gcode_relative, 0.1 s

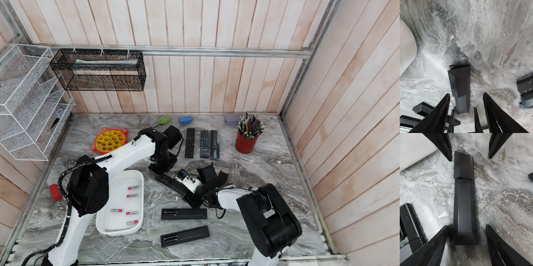R 313 -71 16, 34 55 -76, 85 -52 1, 66. L 380 29 53, 6 -5 -100, 85 -52 7, 59. Camera -86 -97 879, 64 -1 -77, 2 -100 3

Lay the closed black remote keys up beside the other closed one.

T1 G91 G1 X0.0 Y0.0 Z0.0 A0.0 B0.0 C0.0 S28.1
T2 G91 G1 X-0.7 Y-0.9 Z-2.4 A0.2 B0.2 C0.0 S19.3
